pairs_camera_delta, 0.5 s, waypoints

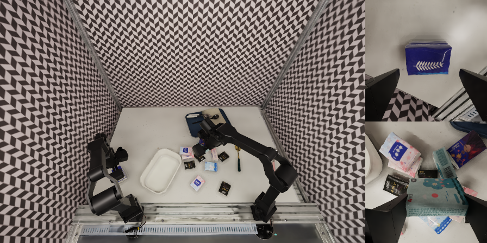R 127 153 843, -21 45 87, 85 -36 39, 63. L -360 261 803, -6 67 74, 56 64 -53, 79. Camera 878, -1 -63 -78

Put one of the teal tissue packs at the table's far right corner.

R: position x=+86 y=-107 z=+131 rotation rx=+19.4 ry=+4.6 rz=+18.2 grip=-1 | L: position x=+0 y=+0 z=+0 rotation rx=-0.1 ry=+0.0 rz=+0.0 grip=+1
